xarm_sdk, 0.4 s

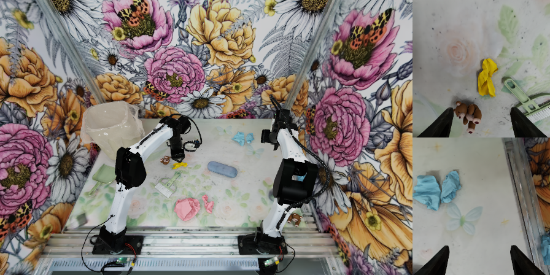R 450 -404 156, 48 -11 -87, -20 -98 1, 71. L 400 77 89, 2 -1 -100, -98 -20 -2, 67. Camera -130 -72 878, 64 0 -77, 0 -100 0
right.set_servo_cartesian([450.1, -403.6, 156.1, 179.5, -29.6, -11.4])
right.set_gripper_position(643)
left.set_servo_cartesian([400.3, 77.2, 89.0, -179.1, -0.5, -78.5])
left.set_gripper_position(605)

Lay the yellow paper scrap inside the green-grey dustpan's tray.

right.set_gripper_position(638)
left.set_servo_cartesian([397.8, 75.8, 81.1, -180.0, 0.3, -78.3])
left.set_gripper_position(613)
